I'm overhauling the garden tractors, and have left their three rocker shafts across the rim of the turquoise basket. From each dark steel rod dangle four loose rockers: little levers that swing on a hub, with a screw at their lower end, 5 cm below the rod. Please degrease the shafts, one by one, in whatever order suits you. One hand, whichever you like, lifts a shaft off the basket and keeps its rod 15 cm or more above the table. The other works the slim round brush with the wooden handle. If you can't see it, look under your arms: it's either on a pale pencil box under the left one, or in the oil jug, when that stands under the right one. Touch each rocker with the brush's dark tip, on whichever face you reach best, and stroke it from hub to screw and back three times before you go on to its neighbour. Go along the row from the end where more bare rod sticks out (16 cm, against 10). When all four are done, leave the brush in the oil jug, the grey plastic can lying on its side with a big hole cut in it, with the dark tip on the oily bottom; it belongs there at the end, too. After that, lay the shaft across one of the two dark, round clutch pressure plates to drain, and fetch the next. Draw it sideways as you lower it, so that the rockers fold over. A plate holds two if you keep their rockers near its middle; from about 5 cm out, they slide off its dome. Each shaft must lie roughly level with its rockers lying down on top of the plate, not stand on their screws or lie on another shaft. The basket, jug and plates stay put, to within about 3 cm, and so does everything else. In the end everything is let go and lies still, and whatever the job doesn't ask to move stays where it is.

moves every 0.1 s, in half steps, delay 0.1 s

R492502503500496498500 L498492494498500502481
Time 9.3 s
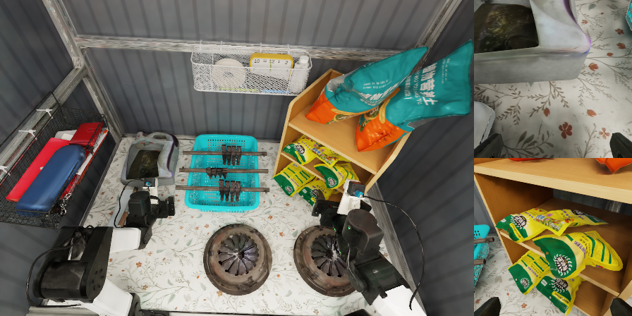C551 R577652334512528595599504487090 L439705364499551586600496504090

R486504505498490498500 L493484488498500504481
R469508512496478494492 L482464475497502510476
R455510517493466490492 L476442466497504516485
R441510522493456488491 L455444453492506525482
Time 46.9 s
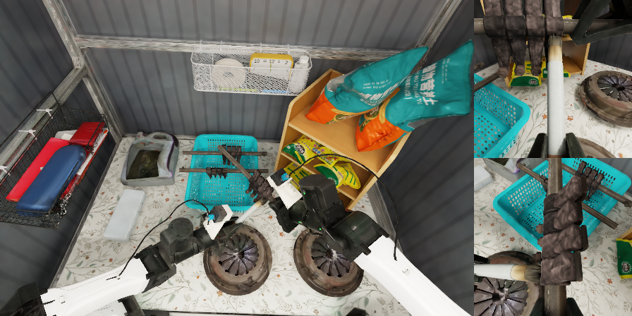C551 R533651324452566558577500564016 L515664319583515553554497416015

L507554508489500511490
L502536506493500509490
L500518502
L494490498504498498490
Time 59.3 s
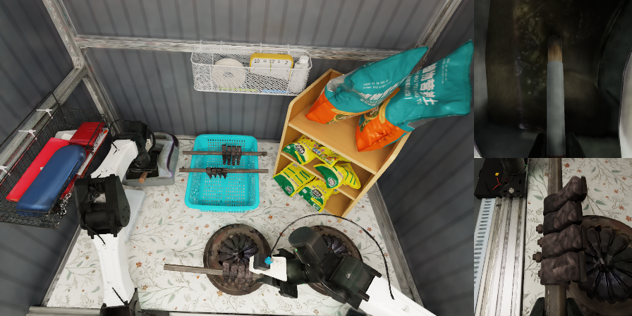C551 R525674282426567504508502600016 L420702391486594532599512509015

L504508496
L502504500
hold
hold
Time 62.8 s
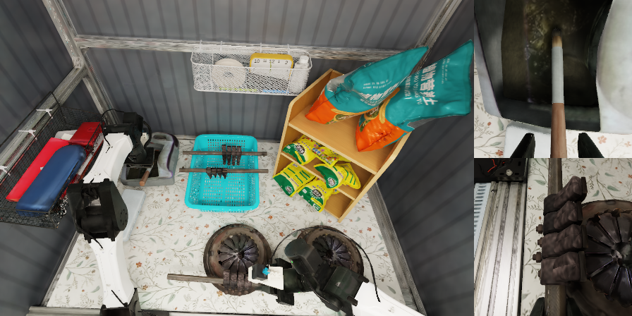C551 R525687280427568504507502600016 L422689386487594530599511509035

L500510500
L500510502
L500510502
L500510502
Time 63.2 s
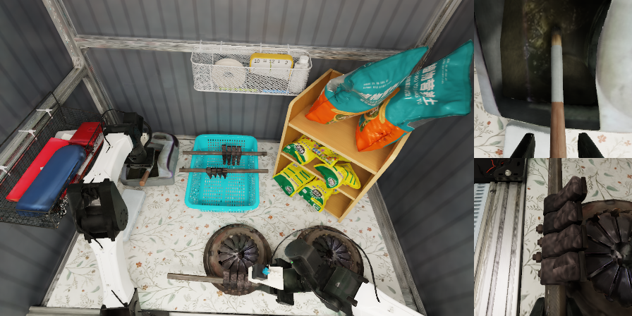C551 R525687280426567504507502600016 L422689386487594530599511509035

L500510502
L500508502
L500508502
R500504502 L500508502
R498506504 L500508502
R497512510 L500506500
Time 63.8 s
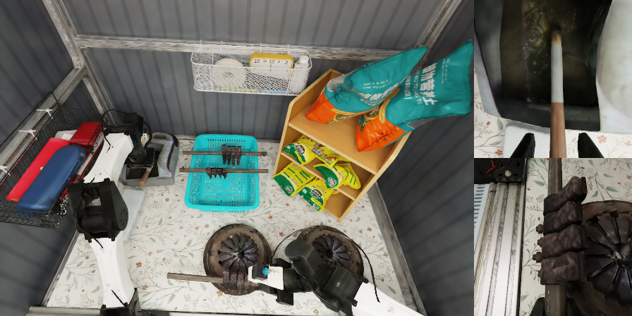C551 R525688280426567505507501600016 L422690386487595529599511509035

R495516514
R498522524
R498522530
R501520538
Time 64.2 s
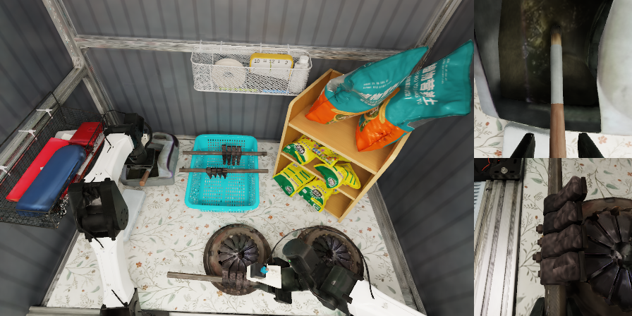C551 R524690283427568505509502600016 L422691386487595529599511508035

R499520538
R500526534
R504528526496494496490
R505524512492492495490
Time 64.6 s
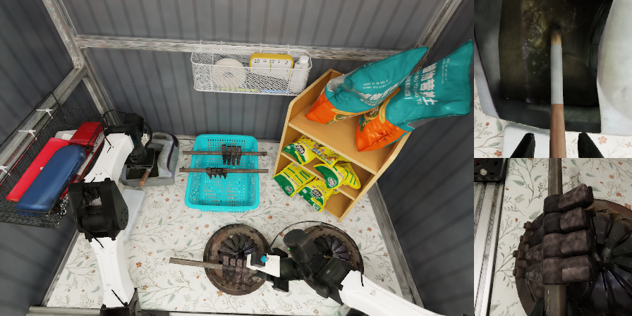C551 R524693291425565510511498599016 L422691386487595529599511509035

R506520506492492497490
R504512502492490499490
R500506504492490501490
R498502506492492501490
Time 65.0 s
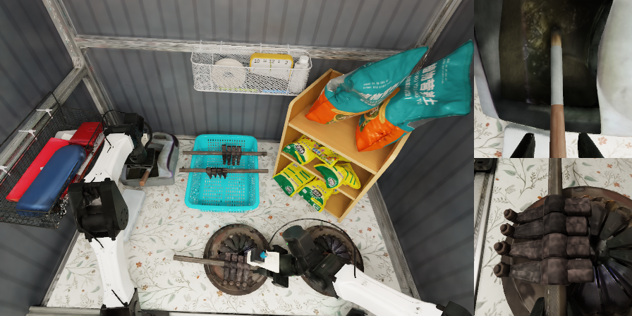C551 R525696293427568508511499599016 L422691386487595530599511509035

R496498504494492502490
R496494506494492502490
R497494510496492504490
R495492508494494504490
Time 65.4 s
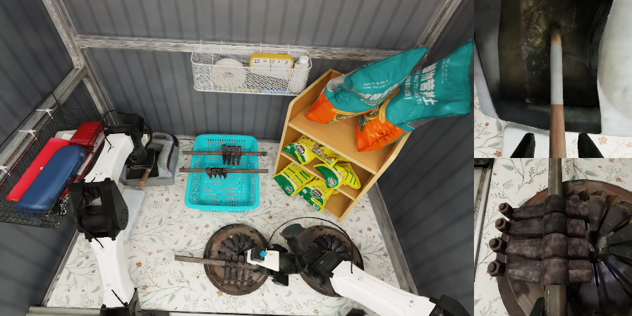C551 R525698294427568507510500600016 L422691386487595529599511508035

R494490506496494504490
R496490504496496502490
R496490504496496502490
R496490504496496502490
R496490504494496502490
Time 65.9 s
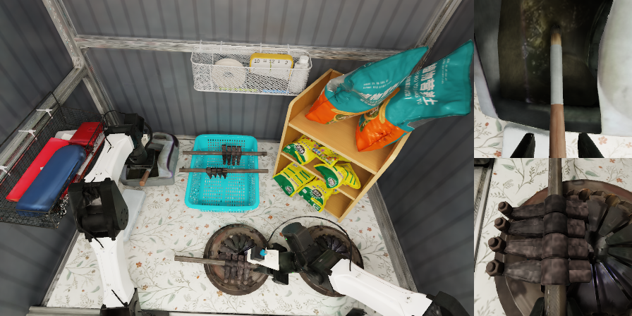C551 R525698295427568507509500600016 L422691386487595529599511508035

R496490500494496502490
R498494494494496502490
R501500488494496500490
R503504486494498500490
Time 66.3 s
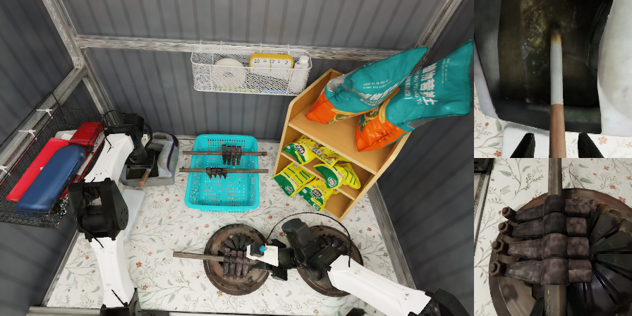C551 R524696296426566506508500600016 L422691386487595529599511508035

R503506488494498498490
R503506492
R503506492
R502504496
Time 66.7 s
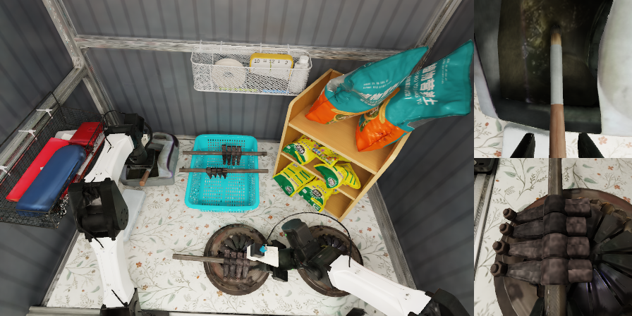C551 R525696295426567504507502600016 L422691386487595529599511508035

R502504498
hold
hold
R500502500500500500520
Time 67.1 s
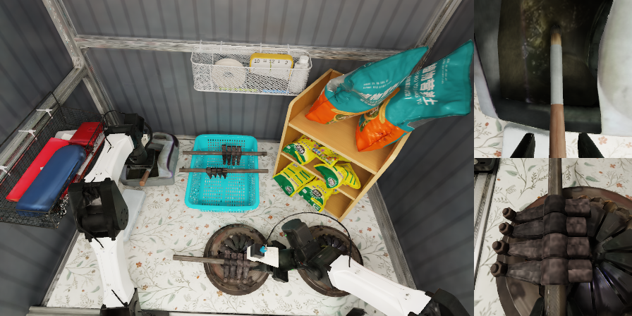C551 R525696295426567504507502600016 L422691386487595529599511508035

R500502500500500500520
R502504500500502498516
R520530495495506486500
R527544490493508480500
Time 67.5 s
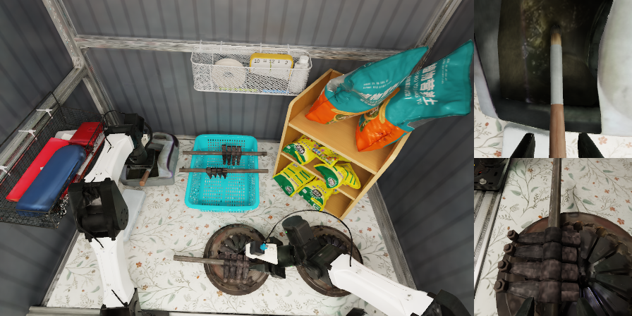C551 R521691296420560504504499600034 L422691386487595529599511508035

R527544490491508481500
R528526492493508482500
R526502492495506484500
R526450498497504490500
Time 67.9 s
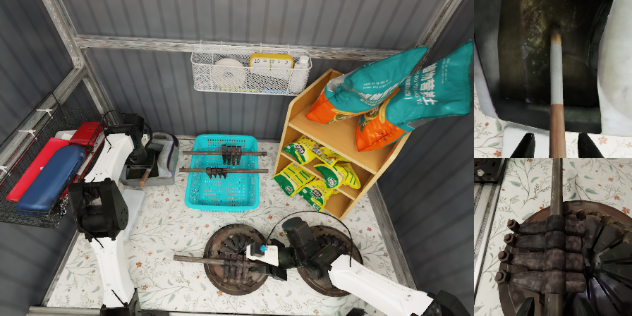C551 R524694294424565503506503600034 L422691386487595529599511508035

R524406504500504494500
R516392531506502498500
R509406544504500496500
R500454556499498492500
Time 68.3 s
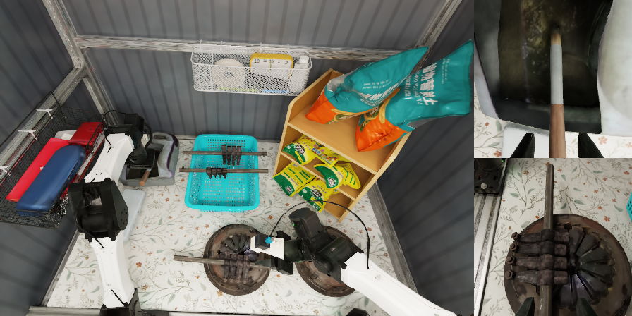C551 R526677300424564508508497600034 L422691386487595529599511508035

R490486565499496492500
R483500571501494492500
R487498551504496496500
R482488557508496499500
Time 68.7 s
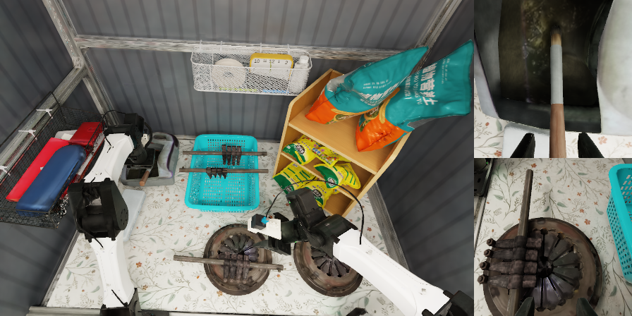C551 R524676311427568507507497600034 L422691386487595529599511508035

R480486567510496499500
R474486588512496499500
R481492569508498499500
R482494565508498499505
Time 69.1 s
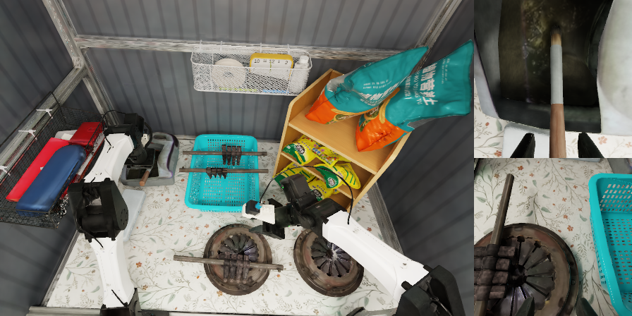C551 R520674321427568509506492600034 L422691386487595529599511508035

R481492571510496499505
R476490590512496499500
R483496571510498497500
R484498567508498497500
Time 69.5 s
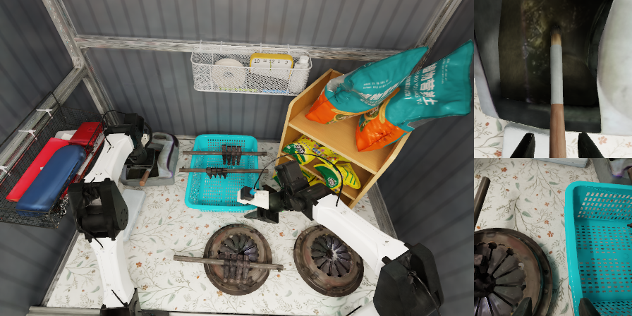C551 R517673333427567512504487599038 L422691386487595529599511508035

R483498569508498497500
R478496590510498497500
R485504569508500495500
R486506567506500496500
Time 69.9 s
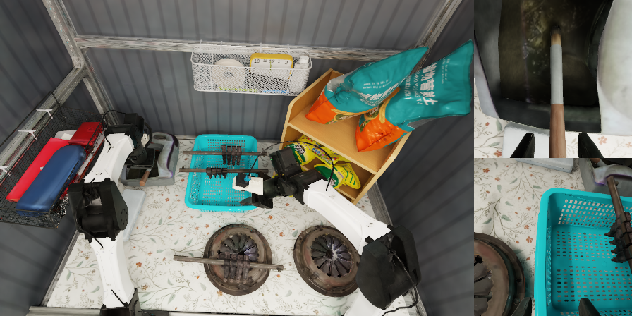C551 R513672345426566515503482598038 L422691386487595529599511508035

R485504571506500494500
R480500590510500493500
R489508571506500494500
R494516559504500494500
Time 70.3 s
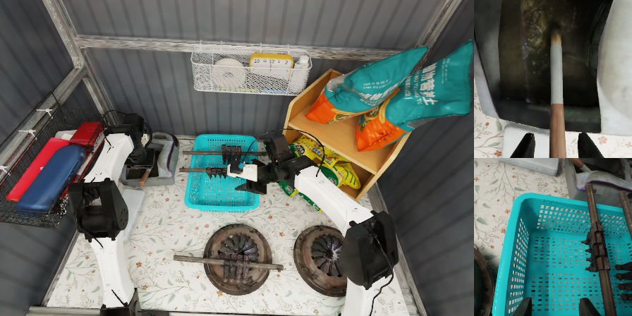C551 R509670356426565517502476597038 L422691386487595529599511508035

R495516552502500494500
R492512557504500494500
R493514551504500494500
R497516540502502494500
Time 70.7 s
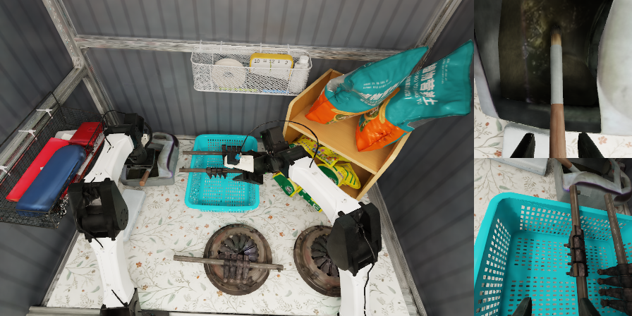C551 R507670364427565519501473596038 L422691386487595529599511508035

R500518532500502494500
R500518528
R502518528
R502518528500502494500
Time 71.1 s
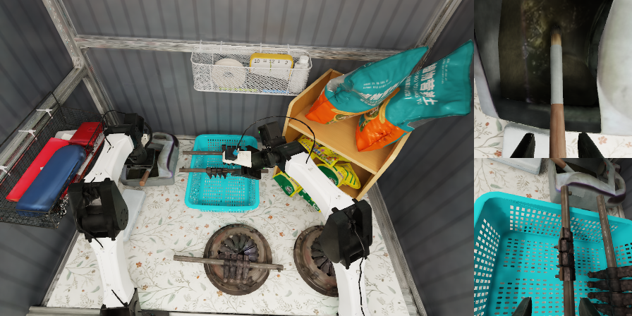C551 R506669368427565519500472596038 L422691386487595529599511508035

R502520526
R502520526
R501520522
R503520518
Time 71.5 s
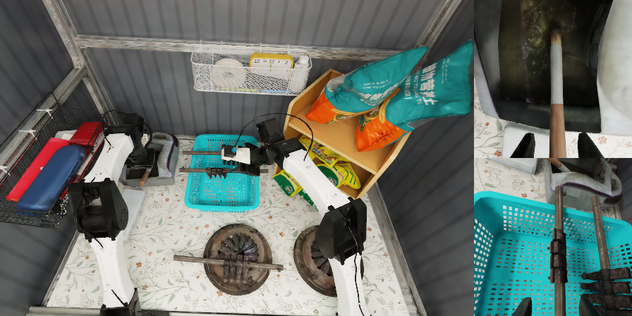C551 R505669371427566520499470596038 L422691386487595529599511508035

R507522512
R507522510
R507520510
R507520510
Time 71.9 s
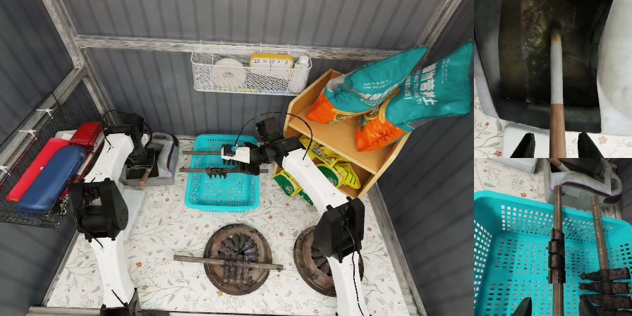C551 R505669371428566520499471596038 L422691386487595529599511508035

R505518510
R503512508
R500504504
hold
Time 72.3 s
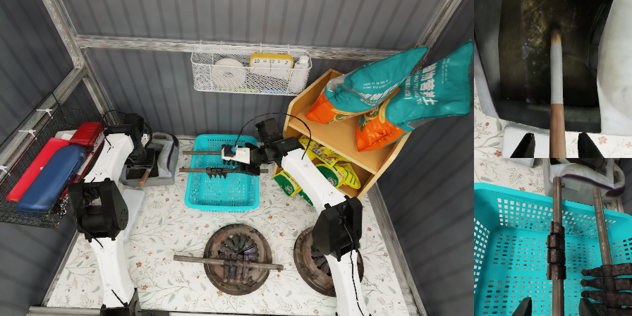C551 R506672372429568519500472596038 L422691386487595529599511508035

R500496500
R500496498
R500496498
R500496498
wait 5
R499518508 L498520504504500502500
R497540516 L497540508508502501500
R498560524502498502500 L495552512510502501500
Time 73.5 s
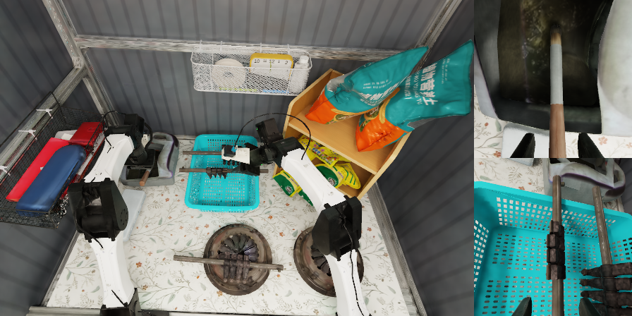C551 R506673373429567520500472596038 L422694385487595529599511508035

R498572528 L494544524514502503500
R498576528 L494530534518502503500
R495570522 L494520534518502503500
R493556516 L494514530516502503500
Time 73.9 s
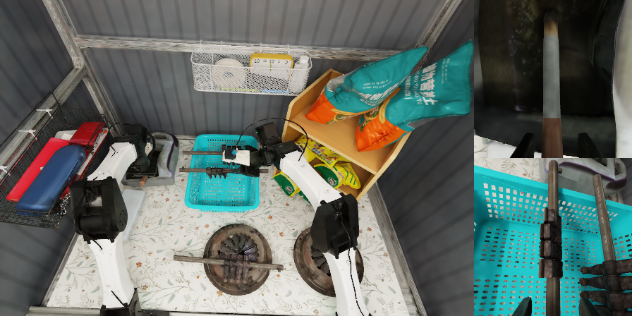C551 R507681376429567521500470596038 L422702385487594531599511507035

R493546511 L496510526514502501500
R493540509 L495506522512502501500
R494540506 L495506520510500501500
R494544506 L493506518508500501500
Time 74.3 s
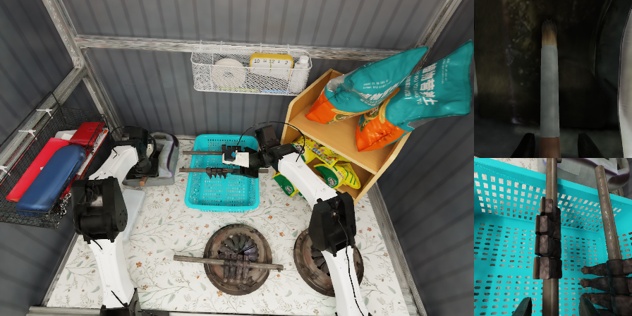C551 R506684378429567522500469595038 L422704387487593534599511507035

R496546506494498500500 L493506516
R496548504494498500500 L493512515
R498540502494498500500 L495512510
R498530502 L495512508
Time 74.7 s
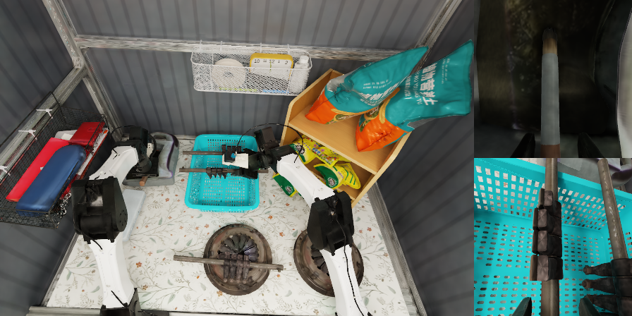C551 R506687379429567522500470595038 L422704389487592537599511507035

R498526500 L494514506
R498526500 L494514506
R496526500494498502500 L494514506
R496526498494498502500 L494514504
R498522498 L494514504
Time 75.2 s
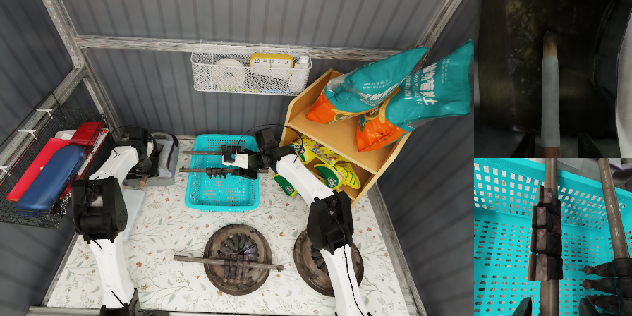C551 R506689379429567521500470595038 L422704389487592538599511507035

R498512498 L496514502
R498504498 L496512500
L500512500
L500514498
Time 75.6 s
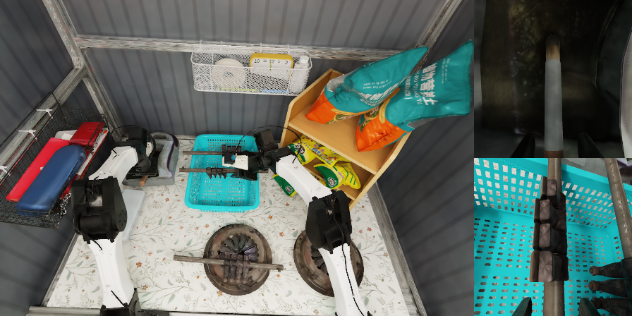C551 R505690379428567520499471596038 L421704390486591538599512508035

L500512498
L500508498
hold
hold
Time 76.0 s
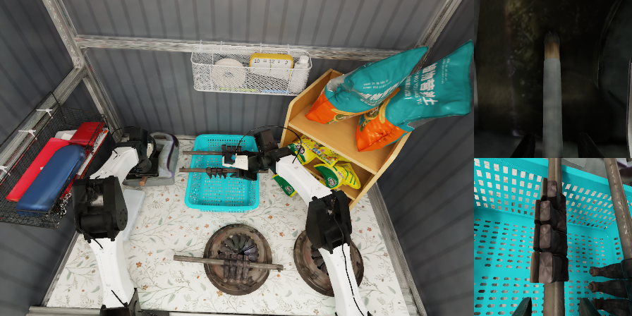C551 R505690379428567519499471596038 L421706390486592537599512508035

hold
R500500500500500498462 L500500500498500500464
R502500500500500498462 L500500500498500500464
R500500500500500500485 L500498500500500500486
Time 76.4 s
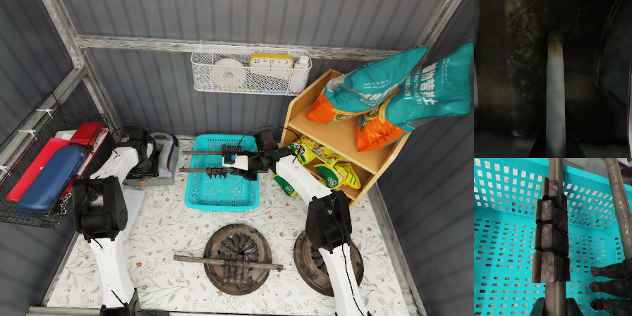C551 R505690379428567519499472596016 L421706390486592537599512508014

R500500500500500498486 L502498500500500500486
R500500500500500498486 L502498500500500500486
hold
R500486502504500500490 L502488498
R500472502506500502490 L502478494
R500436504514500505490 L503448486502502498490
R498400504522500507490 L506418476504504498490
R490360495529498510490 L512380463512510493490
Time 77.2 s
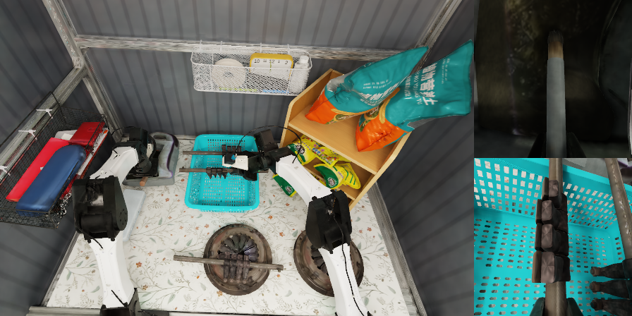C551 R505690379428567519499472596016 L421705388487593535599511507014

R481322487537496514490 L515344457521516491490
R487324489535496514490 L510364469524514492490
R487330493535496516490 L507410480518510495490
R484336499536494522490 L507464487508506497490
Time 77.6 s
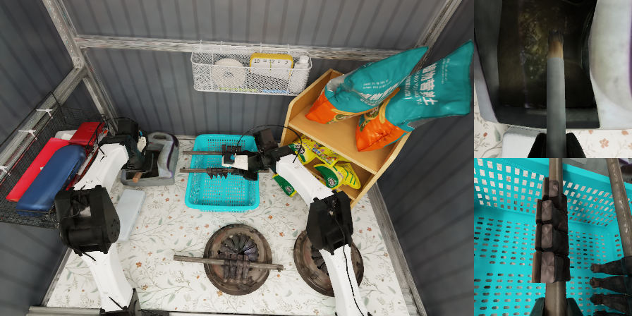C551 R506688377431570520500472596016 L422686384492589545600508503014

R480340503536494524490 L507496489
R478340503536492524490 L505494492
R480340503536492524490 L504486498
R478342503536492524490 L504484498
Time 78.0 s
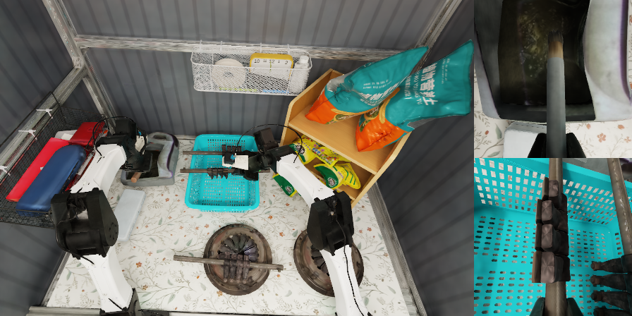C551 R507687377431570520499472596016 L423687383494590543600507501014

R478348503536494524490 L502484500
R477336484534496524490 L518456475514508495490
R478336465530500524490 L535430452523516490490
R493370448515508521490 L550424437529522486490
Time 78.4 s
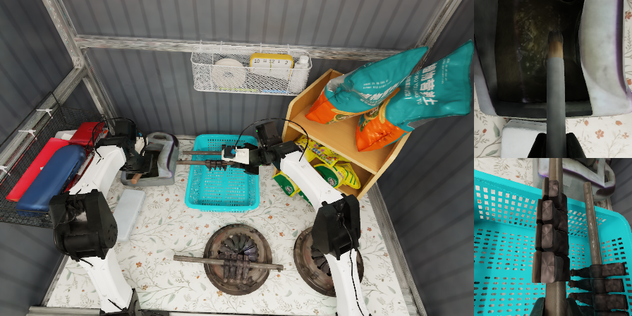C551 R505669376427562529501459591016 L425685378497590544600504498014

R508416445499516516490 L555430446535524486490
R519458455489522513490 L557452456533524486490
R530484466483530509490 L561470458529524486490
R536492472482536507490 L561474460529524486490
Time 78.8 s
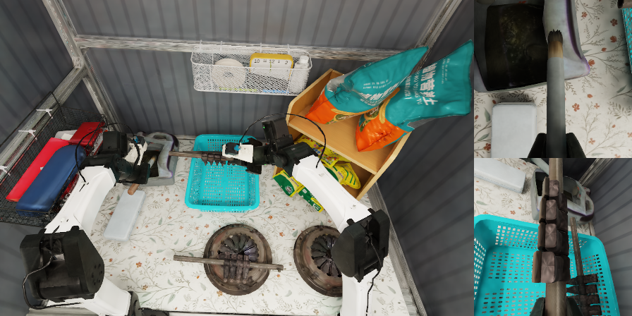C551 R506655363424557531508461592016 L432676365508582556599498489014

R540486475484540507490 L565466460531526486490
R540470475489542509490 L567458459533526486490
R541458477491542511490 L567456457533526486490
R541456479493542511490 L567460455531526484490
